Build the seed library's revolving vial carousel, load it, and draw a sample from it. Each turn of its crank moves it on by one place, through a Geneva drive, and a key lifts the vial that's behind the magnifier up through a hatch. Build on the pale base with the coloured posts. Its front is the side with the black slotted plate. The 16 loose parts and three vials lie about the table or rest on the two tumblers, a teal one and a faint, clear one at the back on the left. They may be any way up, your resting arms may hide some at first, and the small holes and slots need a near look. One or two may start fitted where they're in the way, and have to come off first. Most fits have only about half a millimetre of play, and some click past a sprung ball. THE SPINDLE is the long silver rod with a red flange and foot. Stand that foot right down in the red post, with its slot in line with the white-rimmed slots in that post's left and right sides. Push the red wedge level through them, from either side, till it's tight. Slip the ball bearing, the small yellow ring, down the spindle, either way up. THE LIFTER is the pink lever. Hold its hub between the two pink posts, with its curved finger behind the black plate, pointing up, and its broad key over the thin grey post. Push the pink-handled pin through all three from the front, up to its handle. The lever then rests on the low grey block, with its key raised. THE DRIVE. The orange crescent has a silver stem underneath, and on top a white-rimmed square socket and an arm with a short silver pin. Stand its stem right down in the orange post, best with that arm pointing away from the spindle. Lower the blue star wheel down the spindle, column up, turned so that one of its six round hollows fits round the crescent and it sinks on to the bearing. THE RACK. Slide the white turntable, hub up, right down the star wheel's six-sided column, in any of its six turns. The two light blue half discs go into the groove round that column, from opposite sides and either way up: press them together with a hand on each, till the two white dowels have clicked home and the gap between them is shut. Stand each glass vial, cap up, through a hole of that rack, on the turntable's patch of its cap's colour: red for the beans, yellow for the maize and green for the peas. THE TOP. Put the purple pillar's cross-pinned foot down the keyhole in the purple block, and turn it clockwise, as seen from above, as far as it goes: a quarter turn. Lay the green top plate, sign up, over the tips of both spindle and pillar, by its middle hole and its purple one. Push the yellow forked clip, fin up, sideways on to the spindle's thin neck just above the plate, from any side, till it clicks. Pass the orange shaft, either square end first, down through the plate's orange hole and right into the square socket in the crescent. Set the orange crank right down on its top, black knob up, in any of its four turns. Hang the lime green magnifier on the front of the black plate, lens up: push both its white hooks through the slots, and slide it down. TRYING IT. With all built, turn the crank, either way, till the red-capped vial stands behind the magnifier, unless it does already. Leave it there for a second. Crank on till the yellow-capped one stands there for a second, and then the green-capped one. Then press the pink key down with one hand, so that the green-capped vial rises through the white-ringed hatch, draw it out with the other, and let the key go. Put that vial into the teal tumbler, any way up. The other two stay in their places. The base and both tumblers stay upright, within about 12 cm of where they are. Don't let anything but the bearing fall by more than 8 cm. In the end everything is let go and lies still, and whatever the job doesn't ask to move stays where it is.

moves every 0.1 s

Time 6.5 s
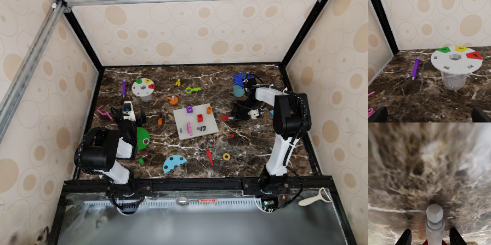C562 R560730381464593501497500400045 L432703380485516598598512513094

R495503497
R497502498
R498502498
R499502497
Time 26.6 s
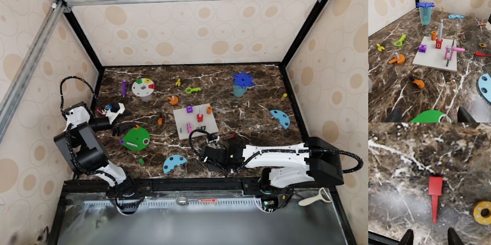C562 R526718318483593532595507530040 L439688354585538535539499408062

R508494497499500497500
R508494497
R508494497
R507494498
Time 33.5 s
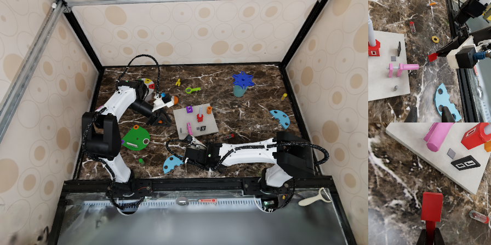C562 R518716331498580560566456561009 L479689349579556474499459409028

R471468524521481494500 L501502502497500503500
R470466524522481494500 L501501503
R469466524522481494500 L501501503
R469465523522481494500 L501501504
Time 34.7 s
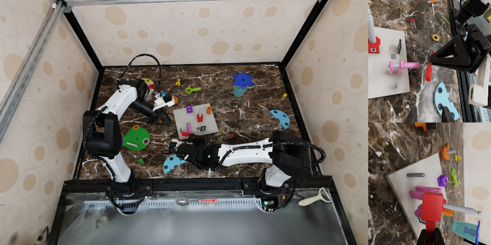C562 R503705343480555581511419557009 L480689350577557473500457410028

R486472513512495504500
R489474512510497505500
R490475511510497505500
R490475511510497505500
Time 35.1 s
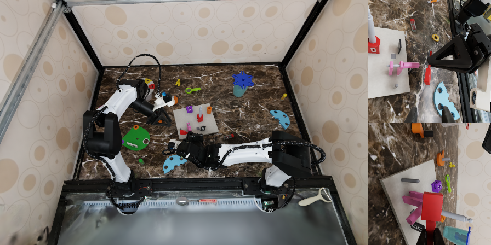C562 R502704345477551583504415553009 L480689350577557473500457410028

R491476510509498506500
R492477509507500507500
R493478507506501509500
R494479506505502509500
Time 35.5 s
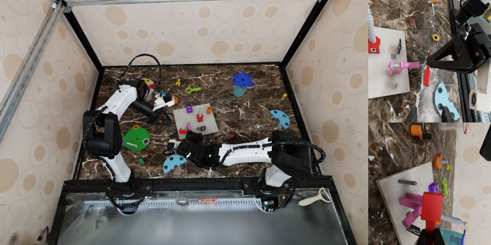C562 R501703346475549583501414551009 L480689350577557473500457410028

R495479506505502509500
R495480506505502509500
R496481506504502509500
R497484504503502508500
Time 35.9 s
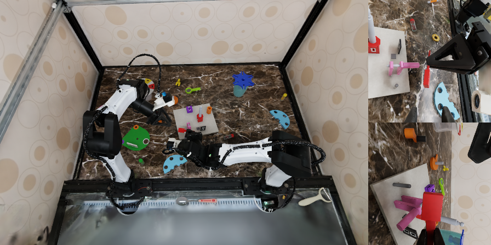C562 R500701347475547585503413549009 L480689350577557473500457410028

R498487502502501506500
R498491501501500504500
R499496500
hold
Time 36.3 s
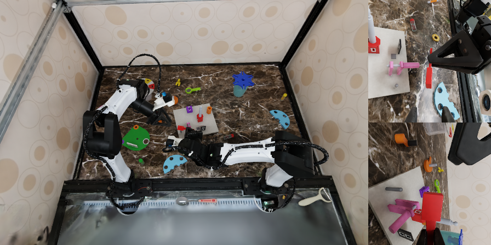C562 R499697348473543586509412547009 L480689350577557473500457410028

hold
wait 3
L508504498500502501500
L514508497500504501500
L516510497501505502500
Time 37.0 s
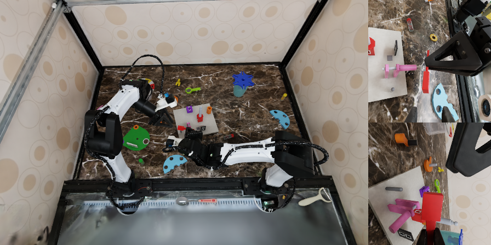C562 R499698348473544586509412547009 L482690348576557470497456410028

L513511499501503501500
L509510501
L507510501
L507510499
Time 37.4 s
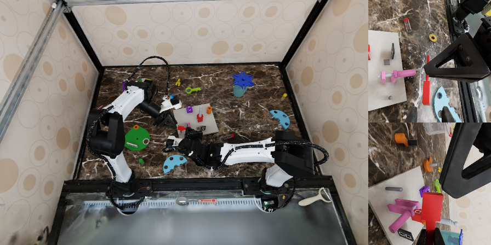C562 R499698348473543586509412547009 L486692348575558468495457410028

L505509499
L505508499
L505508499
L505508498
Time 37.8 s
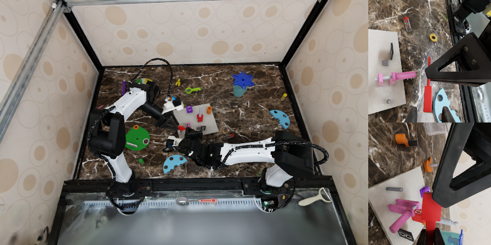C562 R499698348473544586509412548009 L488694347575558468496456410028

L503505499
L501503500
hold
hold
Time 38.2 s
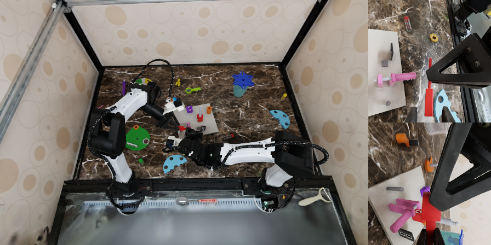C562 R499698347473544586508413548009 L488695347575558468496456410028

hold
hold
hold
L500497501
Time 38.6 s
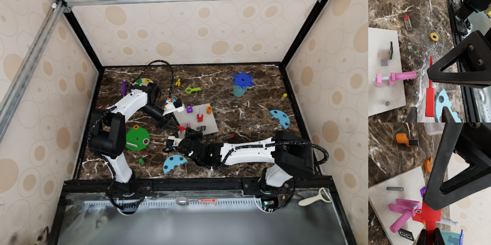C562 R499698347473544586508413548009 L488696347575558468496456410028

L500497500
L500497500
L500497500
hold
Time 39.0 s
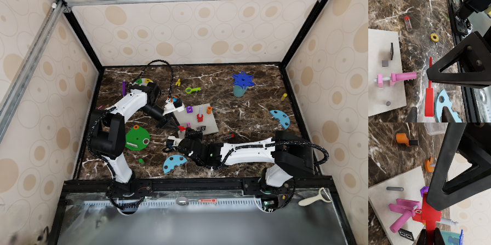C562 R499698347473544586508413548009 L488695347575558469496457410028

hold
L500500500500500500473
L500500500500500500473
L500500500500500500491
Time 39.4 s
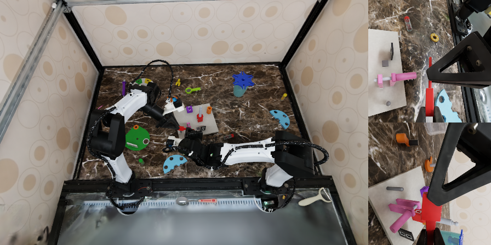C562 R499698347473544586508413548009 L488695347575558469496457410009

L500500500500500500493
L500500500500500500493
L500500500500500500493
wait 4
R500500500500500500516
R500500500500500500516
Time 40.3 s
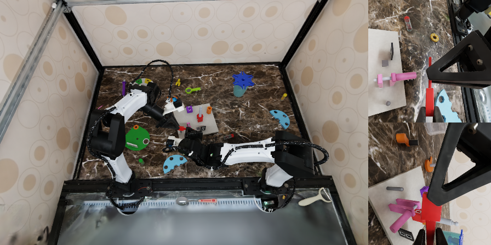C562 R499698347473544586508412548019 L488695347575558469496457410008

R500500500500500500510
hold
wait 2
R502497493
R504493485
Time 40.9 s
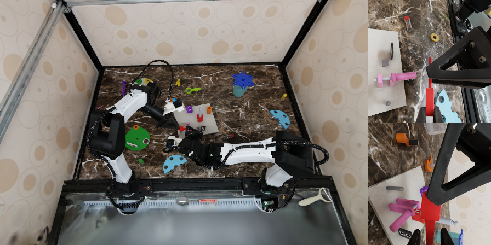C562 R500697347473544585508413548024 L488695347575558469496457410008

R507491480
R508491479
R509494483
R510497487501503498500
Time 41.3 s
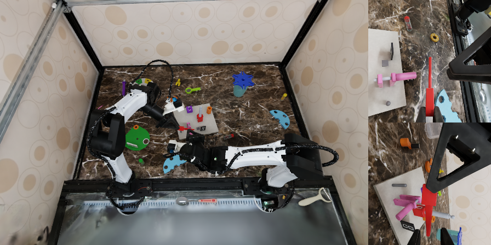C562 R501694341471544585508413548024 L488695347575558469496457410008

R509498490501503498500
R507496491501503499500
R506495492501503500500
R505494492501503500500
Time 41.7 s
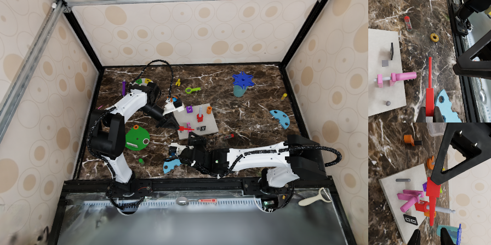C562 R502694338472545585507413549024 L488695347575558469496457410008

R504493492502503500500
R503492494502503501500
R501492497502503501500
R500491499502502502500
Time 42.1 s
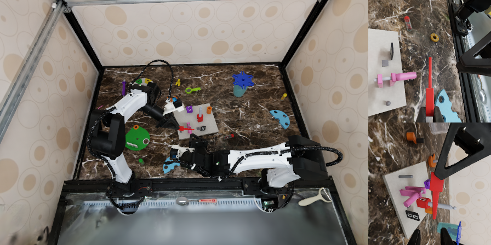C562 R504694336473546585506413549024 L488695347575558469496457410008

R499491500502502502500
R498491500502502502500
R498492500502502502500
R498493500
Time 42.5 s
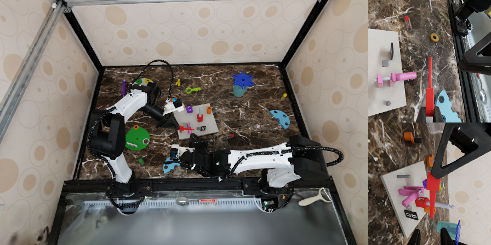C562 R504693336473545585508413548024 L488695347575558469496457410008

R498496500
hold
hold
hold
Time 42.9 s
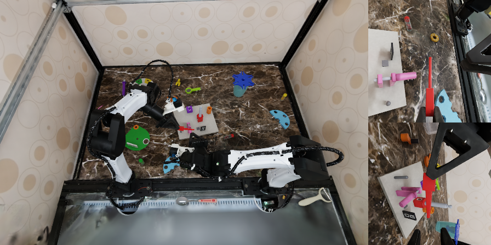C562 R504692336474543586509412547024 L488695347575558469496457410008

hold
hold
hold
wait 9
R513500504496498504500 L506506512505498499493
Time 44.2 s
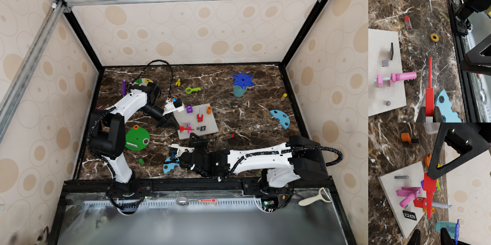C562 R504692336474544586509412547024 L488695347575558470496458410008

R526499508492497509500 L512513525509495497493
R525499507492497509500 L511513523508495497493
R529498508490496512507 L512517529510492497493
R528501507489493513507 L512520536512490496493
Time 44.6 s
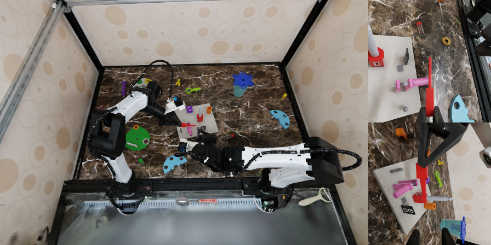C562 R512690339470547583517417553029 L491699354578559479500467406008

R529506505489492512500 L511520536511490496493
R530503506488492513505 L497518536512491496493
R526502505487490515505 L483519536513491496493
R524504504488490513500 L477520530510492497493
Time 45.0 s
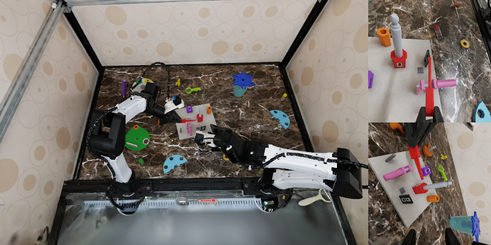C562 R525689344462551578528427562035 L489704361582557492507477403008

R522505501489489513500 L469518524509493497493
R519508498488487511500 L466515517509496497493
R523510497487487511500 L461514513508497497493
R513509494490488508500 L473510508506499497493
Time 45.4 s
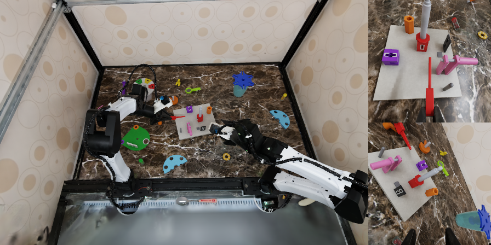C562 R536688349455552573537437568035 L477708367582557504515486402008

R511509492490486509508 L473510505505499497493
R513510493489486510508 L470512502504499496493
R523509497488487512500 L463515502504498496493
R511507492492487510500 L472513501503499496493
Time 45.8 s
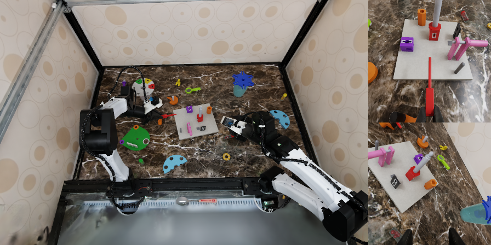C562 R546689352450554568543447574042 L466710370582556512519493402008

R508506489491484512500 L484518500504499496493
R512504491490483514500 L492523499505499495493
R518503495490486514500 L494524501505498495493
R514498494491484516508 L509522504504498495493
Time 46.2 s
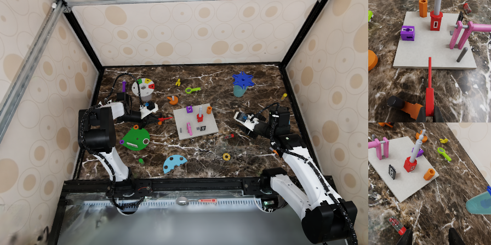C562 R556691354445556563547458578042 L463715368583554514519495402008

R509492493493481517508 L526518505504499496493
R513489495494483518505 L539517504502499496493
R505489492497485515500 L531511506501499497493
R505488490497485516500 L529510510501497497493
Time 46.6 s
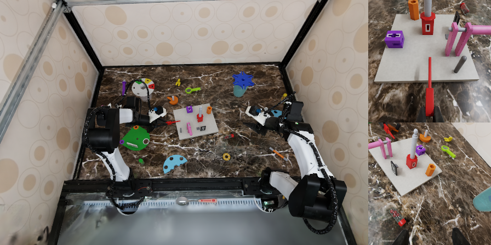C562 R564691357434555551544474586050 L473721367585551514517498401008

R509490491495486518500 L530512511501496498493
R517490496493488519500 L534516507499496499493
R507490492496490516500 L526515506499496500493
R502488488498490516507 L518510512500495500493
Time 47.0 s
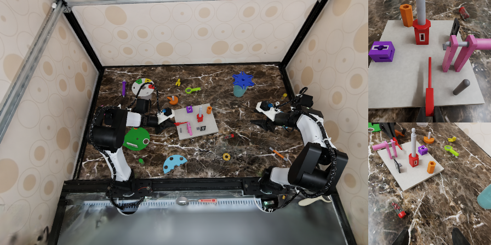C562 R572692360427553543542485589050 L482723365586550512516498401008

R502487488498492516507 L515507514501494501493
R505488493496493517500 L516507512500495501493
R505488493496495516500 L516508508500497501493
R500487491497496516500 L512508508500496501493
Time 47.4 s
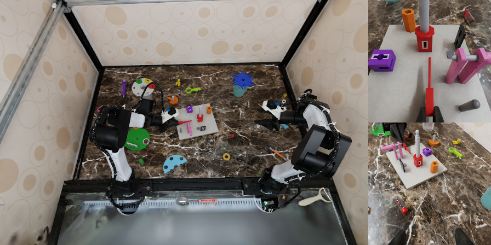C562 R577692360421550536536491593057 L487723367585550515518498402008

R496486490498497514500 L506508508500496501493
R495486492498499513500 L506507508500496501493
R497486494498499513500 L506506508500497501493
R500486496497500514500 L508506508
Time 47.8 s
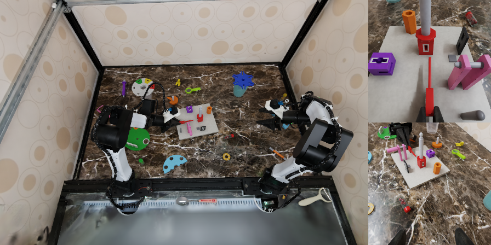C562 R579691359418548532533493594057 L489723368585550515519498402008

R501487496496501514500 L509505508
R499487495496501514500 L509503510
R496486494497501513500 L507503511501497500493
R494487495498502512500 L504502512501497500493
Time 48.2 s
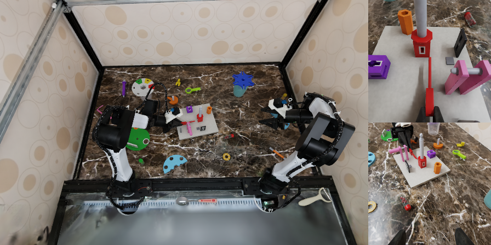C562 R581691360417546530532496595057 L491724367585551514519497402008

R493487495498503511500 L503502513502497500493
R493487495498503511500 L502502512502497500493
R493487495498503511500 L502502512502497500493
R493487496498503511500 L502502512502498500493
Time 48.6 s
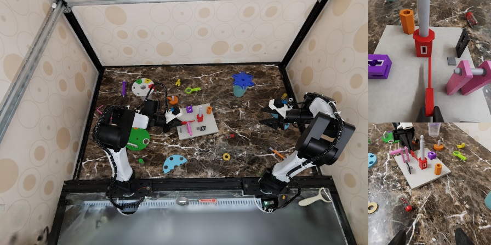C562 R580690359416544530532497595057 L491724368585551515520496402008

R494489496498503510500 L502501511
R495492497498502508500 L502499508
R496495497498502506500 L501498504
R497499498498501503500
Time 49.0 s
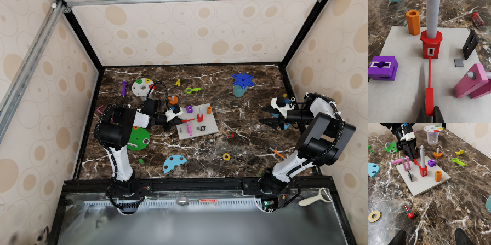C562 R579687359413539532534500594057 L492724370585551517521498402008

R498501498
hold
hold
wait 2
L503500500500500499493
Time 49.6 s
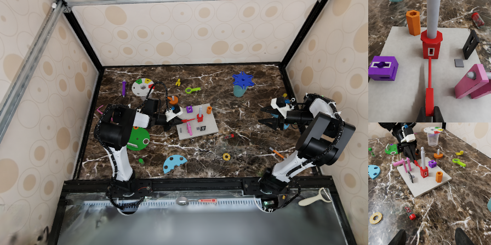C562 R579687358413538532535501594057 L492724370585550517521498402008

L507500500501499498493
L509499500501499497493
L508500500501499497493
L504501499
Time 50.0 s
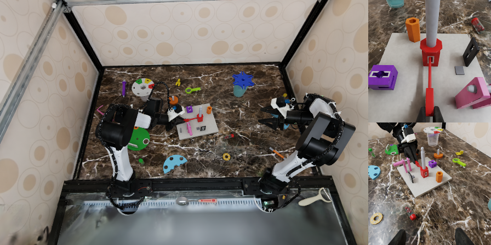C562 R579687358413538532535502594057 L495724371586548518521499402008

L500503498
L500502499
L499502499
L499502499
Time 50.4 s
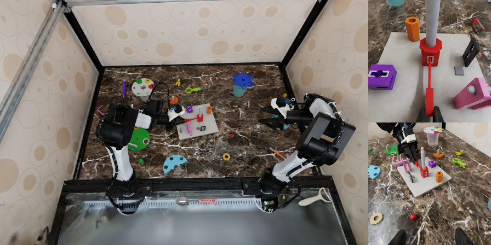C562 R579687359413538532535502594057 L495724371586548518521498402008

L499502499
hold
hold
hold
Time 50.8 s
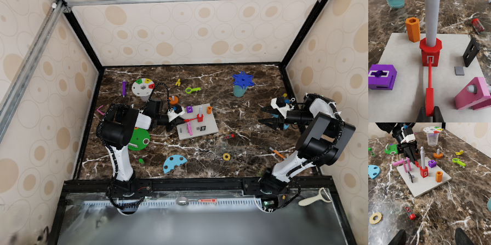C562 R579687359413538532535501594057 L495724370586547518521499402008

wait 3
L500502500
L501503500
L501503500
hold
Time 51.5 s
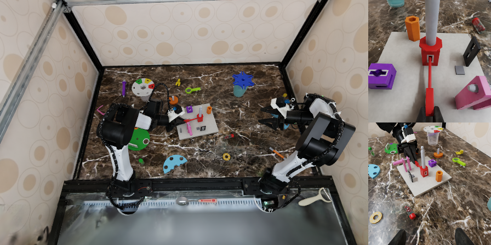C562 R579688358413539532535501594057 L495725370586547518522499402008

hold
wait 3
L503499501
L504499502501501500493
L506499503
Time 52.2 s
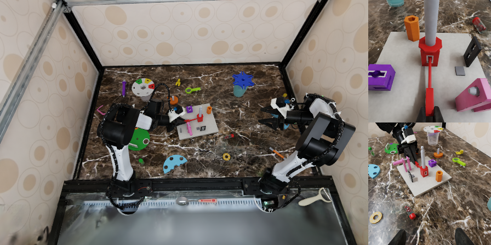C562 R579688358413539532535501594057 L496725370586548519522499402008

L508498503
L510496504
L511495504
L512495504
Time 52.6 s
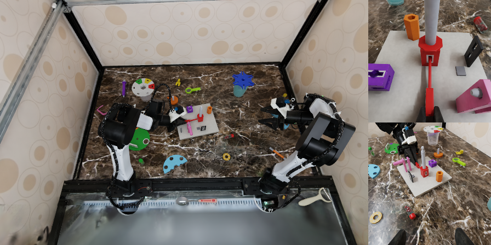C562 R579688358413539532535501594057 L497726371586548519522499403008

L513495505
L514495504
L513495504
L513495504
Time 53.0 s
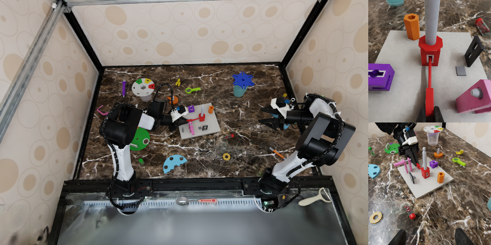C562 R579688358413539532535501594057 L499726371585548519522499403008

L514495504
L500500500500500500493
L500500500
hold
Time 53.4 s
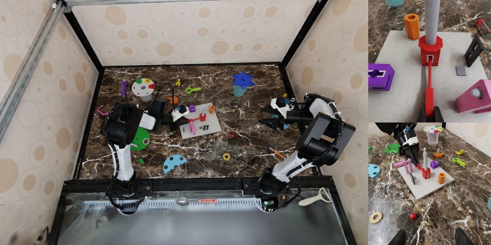C562 R579688358413539532535501594057 L500726371585549519523499403008

hold
L499498500500500501493
L499495500499501502493
L499493500499501503493
L499491500498501504493
L499491500499501504493
L499492500500501503493
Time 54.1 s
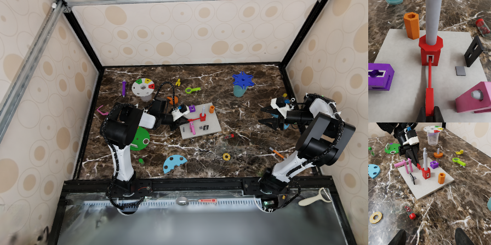C562 R579688358413539532535501594057 L500725371584551518522497403008

L499493500
L499493500
L499493500
L499493500
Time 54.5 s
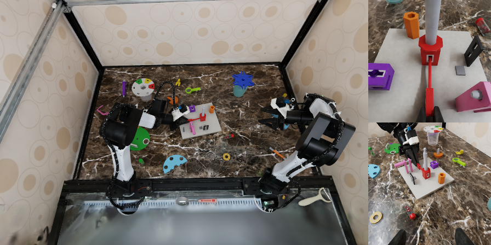C562 R579688358413539532535501594057 L499725371584551518522497403008

L500493500
L501494501
L501494501
L502495501
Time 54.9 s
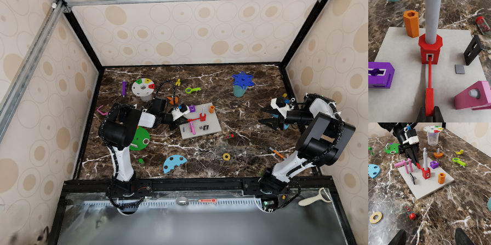C562 R579688358413539532535501594057 L499725371583553517522497403008

L502495501
L502496501
L502497501
L502497501
L502497501
L501498500
L501498500
hold
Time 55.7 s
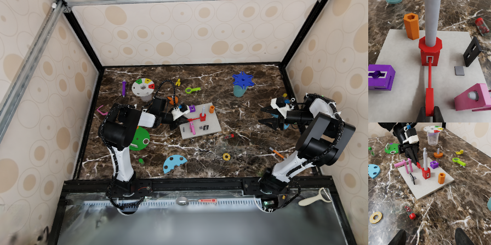C562 R579688358413539532535501594057 L499724371583553517522498402008

hold
hold
hold
hold
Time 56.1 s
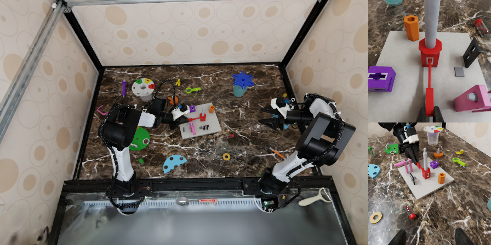C562 R579688358413539532535501594057 L500723372584552517521498402008

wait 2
L501500500
L503500501498500500493
L504500501
L505499501497501499493
L507499502497501499493
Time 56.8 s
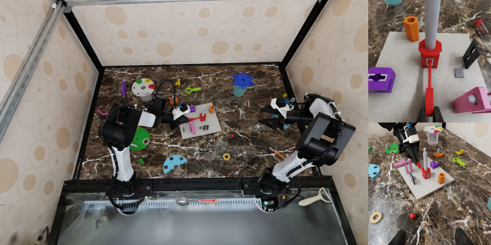C562 R579688358413539532535501594057 L500723372584552517521497402008

L509499503
L511499503
L500500500500500500493
L500500500
